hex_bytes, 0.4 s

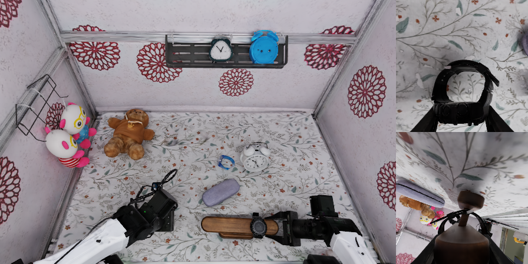R 249 804 262, -75 62 23, -5 31 -95, 51. L -111 806 292, 14 90 42, 99 -14 -4, 53. Camera 882, 1 76 64, 100 -1 0

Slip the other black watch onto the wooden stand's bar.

8008008008008008007D17D39287CB7016864E1741
